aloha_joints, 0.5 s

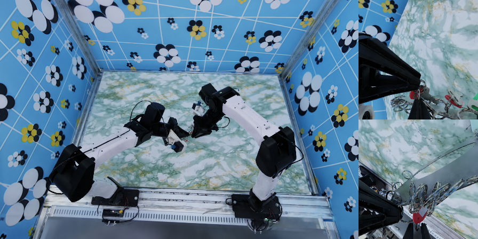R joints 34 105 93 -76 -33 17, 243 -34 161, -28 48 -83, 21 -82 -54, 8. L joints -34 81 48 -7 40 92, 248 6 162, 11 -86 -50, -52 38 -77, 1. Camera -115 12 918, 50 3 -87, 5 -100 -1
[-0.586, 1.418, 0.842, -0.130, 0.694, 1.605, 0.01, 0.592, 1.836, 1.621, -1.320, -0.584, 0.290, 0.09]

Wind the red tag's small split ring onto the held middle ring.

[-0.588, 1.420, 0.841, -0.125, 0.690, 1.605, 0.00, 0.588, 1.832, 1.619, -1.311, -0.584, 0.293, 0.10]
